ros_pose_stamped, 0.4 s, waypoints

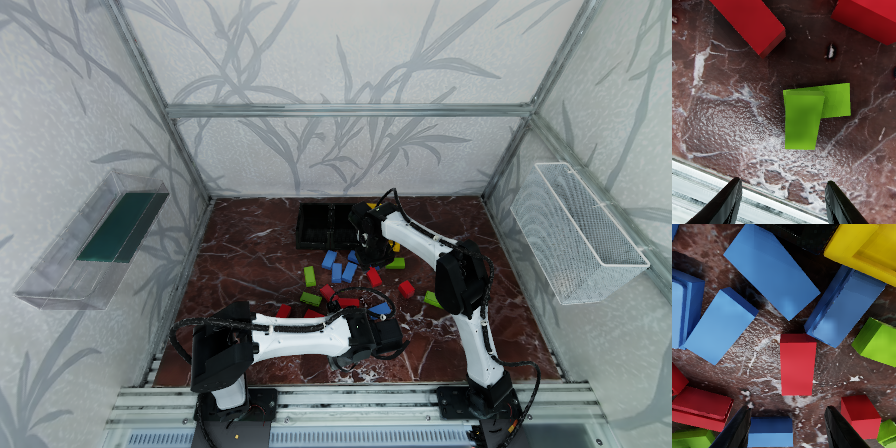R 362 -62 79, -1 0 -100, 33 -94 0, 49. L 114 33 81, 23 10 -97, 36 -93 -1, 57. Camera -122 55 884, 64 0 -77, -1 -100 0
right_pose: {position: {x: 0.3621, y: -0.0625, z: 0.0792}, orientation: {x: 0.986, y: 0.166, z: -0.005, w: 0.000}}
right_gripper: {position: 0.0492}
left_pose: {position: {x: 0.1136, y: 0.0329, z: 0.0814}, orientation: {x: -0.975, y: -0.183, z: -0.125, w: 0.028}}
left_gripper: {position: 0.0574}

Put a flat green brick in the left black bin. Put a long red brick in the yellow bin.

right_pose: {position: {x: 0.3677, y: -0.0666, z: 0.0623}, orientation: {x: 0.985, y: 0.171, z: 0.007, w: -0.005}}
right_gripper: {position: 0.0481}
left_pose: {position: {x: 0.1252, y: 0.0175, z: 0.0706}, orientation: {x: -0.975, y: -0.179, z: -0.131, w: -0.001}}
left_gripper: {position: 0.0563}
